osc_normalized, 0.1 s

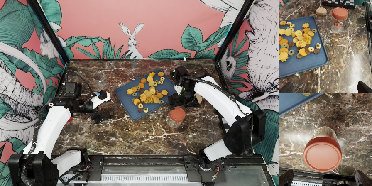R 238 -191 165, 1 3 -100, 11 -99 -2, 93. L 220 162 198, 21 -82 -53, -97 -26 1, 92. Camera -139 8 871, 55 1 -83, 0 -100 -2

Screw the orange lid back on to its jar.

[0.000, 0.000, 0.000, 0.003, -0.004, -0.001, -1.00, -0.001, 0.000, 0.002, -0.002, -0.004, -0.001, -1.00]
